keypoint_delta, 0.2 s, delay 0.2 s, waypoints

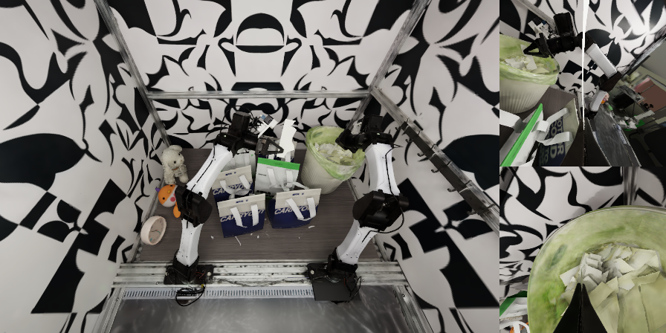R 436 583 632, -14 68 72, 81 50 -31, 0. L 123 488 474, 96 11 -27, -16 -58 -80, 0. Camera 893, 1 78 63, 100 -1 0

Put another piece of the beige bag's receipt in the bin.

R500500500475485510526517490 L500501499501501505499496498
